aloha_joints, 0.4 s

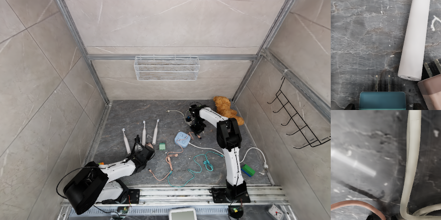R joints 19 131 103 -69 3 -15, 391 -178 15, -11 -7 -99, 55 -84 0, 17. L joints -39 72 18 -5 -36 -44, 252 224 27, 69 19 -70, 26 -96 0, 54. Camera -121 67 886, 65 -1 -76, -1 -100 1
[-0.680, 1.257, 0.320, -0.085, -0.633, -0.763, 0.57, 0.325, 2.288, 1.803, -1.209, 0.045, -0.256, 0.18]

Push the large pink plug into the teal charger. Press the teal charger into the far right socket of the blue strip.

[-0.680, 1.257, 0.319, -0.085, -0.633, -0.763, 0.53, 0.322, 2.288, 1.786, -1.200, 0.046, -0.243, 0.14]
